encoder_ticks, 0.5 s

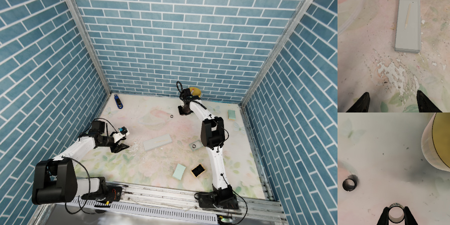R joints 18 140 125 -51 1 0, 542 -128 61, 39 11 -92, 30 -95 1, 20. L joints 7 73 38 -33 41 58, 260 227 89, 34 -61 -71, -86 -51 2, 60. Camera -122 -42 861, 64 2 -77, 5 -100 2
2250,3637,3466,1469,2059,2046,20,2132,2883,2476,1669,2510,2708,60

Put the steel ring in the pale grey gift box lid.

2250,3616,3468,1474,2057,2047,0,2132,2883,2476,1669,2510,2708,60
